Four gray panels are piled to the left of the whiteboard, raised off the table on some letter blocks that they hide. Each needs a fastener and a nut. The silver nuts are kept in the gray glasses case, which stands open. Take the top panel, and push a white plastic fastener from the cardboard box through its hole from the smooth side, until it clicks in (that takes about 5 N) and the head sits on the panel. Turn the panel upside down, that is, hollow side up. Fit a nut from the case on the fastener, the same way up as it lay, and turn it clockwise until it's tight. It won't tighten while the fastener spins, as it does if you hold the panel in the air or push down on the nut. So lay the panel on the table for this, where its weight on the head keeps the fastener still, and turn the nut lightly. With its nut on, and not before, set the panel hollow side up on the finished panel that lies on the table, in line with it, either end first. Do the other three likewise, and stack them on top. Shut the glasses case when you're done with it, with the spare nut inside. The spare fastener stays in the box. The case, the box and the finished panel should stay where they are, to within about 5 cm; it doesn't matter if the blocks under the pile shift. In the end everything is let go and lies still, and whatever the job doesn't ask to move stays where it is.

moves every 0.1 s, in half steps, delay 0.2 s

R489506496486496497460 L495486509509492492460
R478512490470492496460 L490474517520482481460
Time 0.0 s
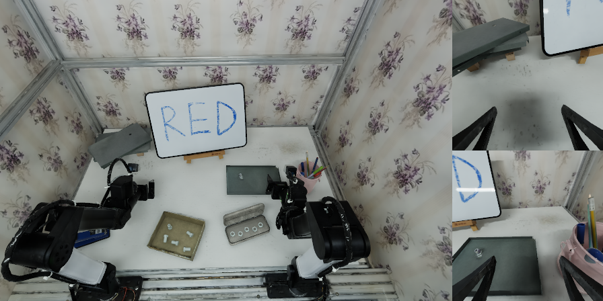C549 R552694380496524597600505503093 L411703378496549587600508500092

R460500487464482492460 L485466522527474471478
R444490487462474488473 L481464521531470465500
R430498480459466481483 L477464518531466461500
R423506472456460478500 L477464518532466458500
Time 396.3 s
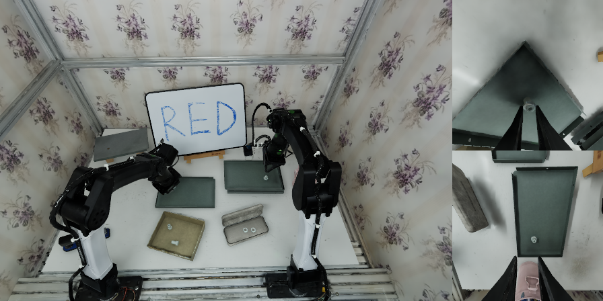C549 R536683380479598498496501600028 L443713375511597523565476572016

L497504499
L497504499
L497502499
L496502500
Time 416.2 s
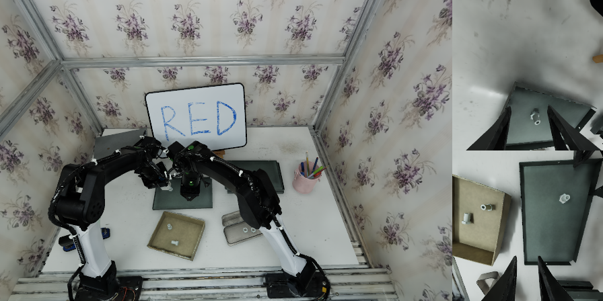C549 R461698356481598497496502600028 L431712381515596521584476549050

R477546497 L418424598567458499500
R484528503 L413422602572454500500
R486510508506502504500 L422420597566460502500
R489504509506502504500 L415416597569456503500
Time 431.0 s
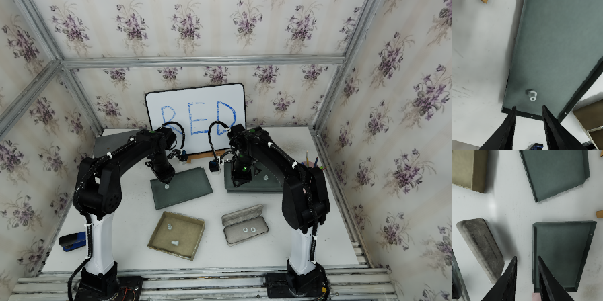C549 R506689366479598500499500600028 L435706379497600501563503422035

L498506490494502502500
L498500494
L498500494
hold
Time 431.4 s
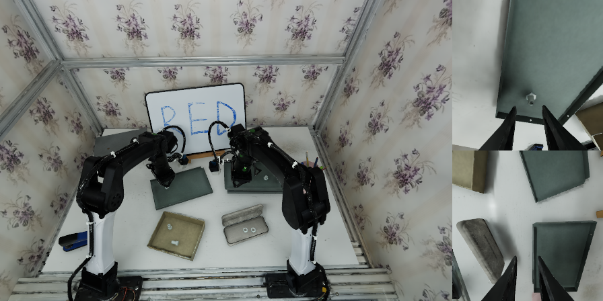C549 R506689366479598500499500600028 L434710377495600497562501422035

hold
hold
hold
hold
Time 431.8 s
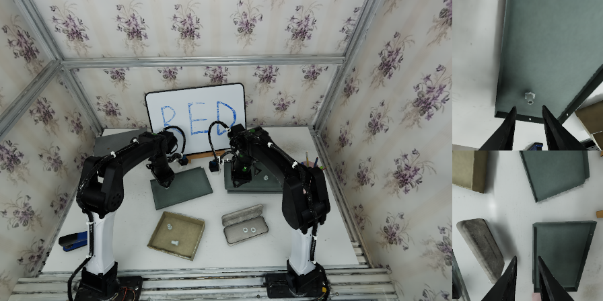C549 R506689366479598500499500600028 L434710377495600496562500421035

hold
L502508506
L503516507504500498500
L506520508
L505516511506500498500
L504514509
L502516506
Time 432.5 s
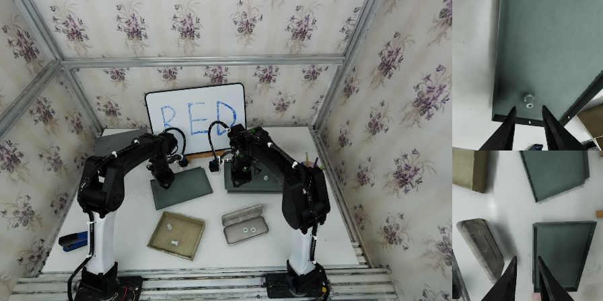C549 R506689366479598500499500600028 L434712377495600496562500421035

L503518501502498499500
L503516501
L504512505
L502510504
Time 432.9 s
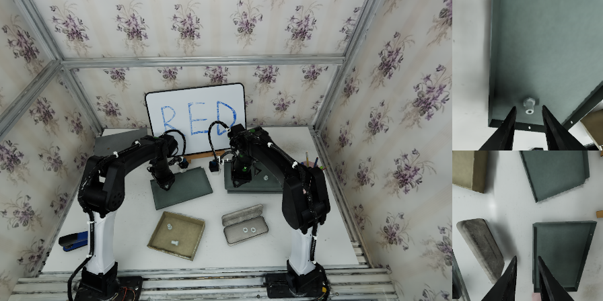C549 R506689366479598500499500600028 L434714376495600495562500421035

L502506506
L503504507
L503502507
L503502507
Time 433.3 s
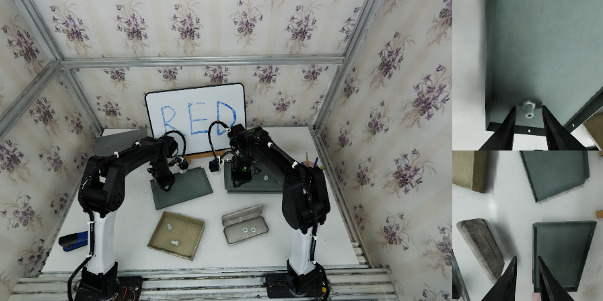C549 R506689366479598500499500600028 L434715376495600495562500421035

L502502506
L502502506
hold
hold
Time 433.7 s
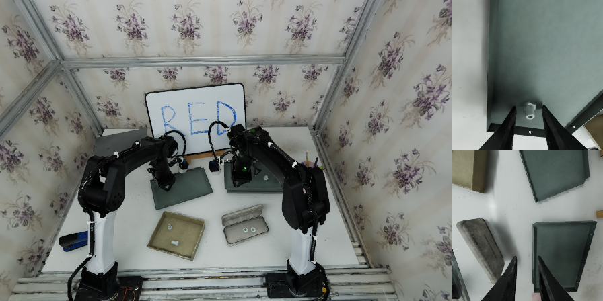C549 R506689366479598500499500600028 L434716376495600496562500421035

hold
hold
L499498498498500501477
L499498498498500501477
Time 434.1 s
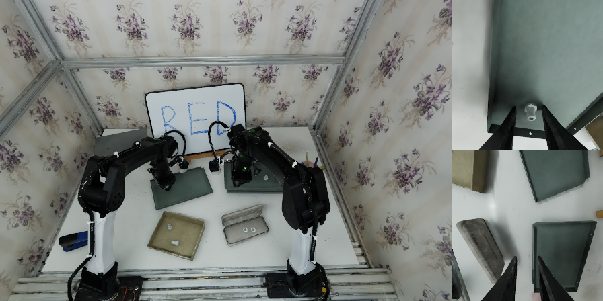C549 R506689366479598500499500600028 L434716377495600497562501422035

L499498498498500501488
L500498500498500501494
L500498500498502501494
L500498500498500501494
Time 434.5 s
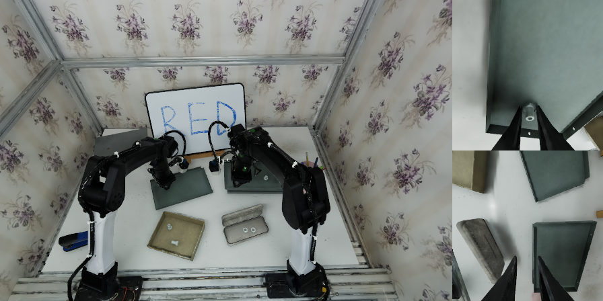C549 R506689366479598500499500600028 L434716377495600497563500422018

L500500500500500500504
L498502501
L500502500497548499500
L500502500495594498500
L500502500494634496500
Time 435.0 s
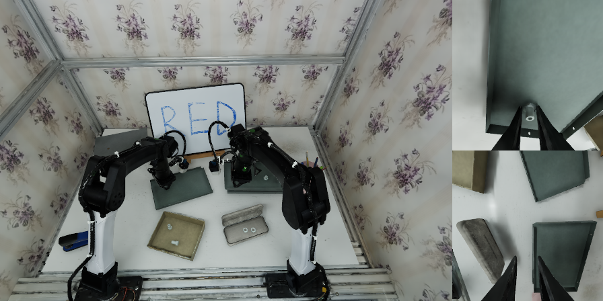C549 R506689366479598500499500600028 L434716377495600496561500421018

L500502500492654497500
L502502499492646497500
L504502498493632494500
L504502498494606496500
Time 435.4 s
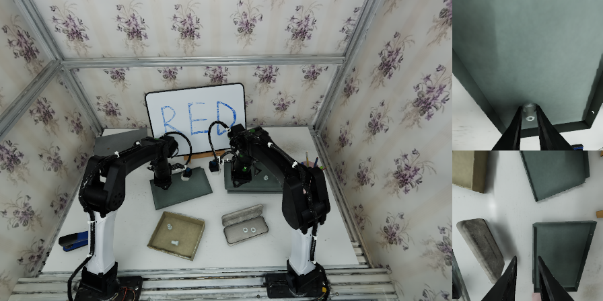C549 R506689366479598500499500600028 L434716377494600496510497401018

L504502498494584496500
L505502496496556495500
L505502496496534495500
L505502496497520497500
